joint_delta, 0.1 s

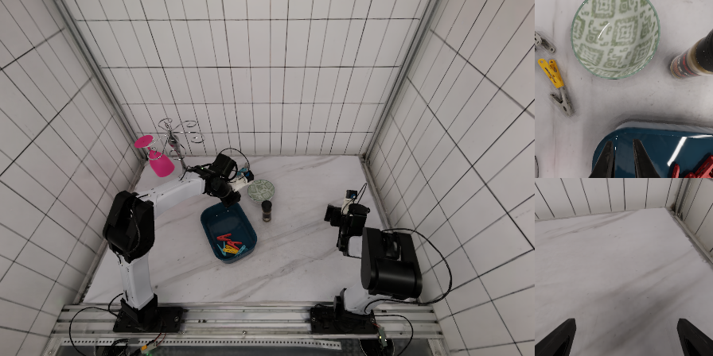R joints -10 89 22 41 -5 2, 376 -357 83, 89 -7 -44, -11 -99 -7, 93. L joints -30 112 88 -40 6 28, 403 56 112, 32 -30 -90, -84 -54 -12, 16. Camera -145 -74 870, 65 1 -76, 1 -100 -1

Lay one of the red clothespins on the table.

L475402409378521574501
